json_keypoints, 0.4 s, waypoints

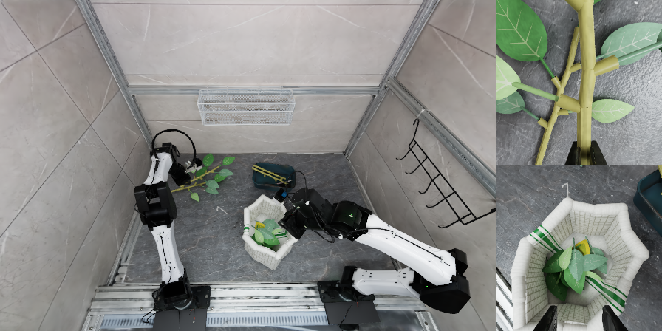R 184 -68 249, 41 44 -80, 72 -69 -1, 37. L 472 348 93, 14 -22 -97, -83 -56 1, 9. Camera -127 77 902, 65 -3 -76, -4 -100 1
{"right": {"points": [134.6, -120.4, 345.6, 163.2, -48.3, 249.7, 204.5, -87.9, 249.3]}, "left": {"points": [455.5, 373.6, 209.5, 460.3, 339.7, 93.6, 483.9, 355.8, 93.4]}}

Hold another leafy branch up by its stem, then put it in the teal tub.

{"right": {"points": [134.5, -120.5, 345.4, 162.8, -47.9, 249.7, 204.9, -88.3, 249.2]}, "left": {"points": [408.8, 369.1, 219.4, 429.7, 320.8, 111.1, 445.5, 333.1, 110.6]}}
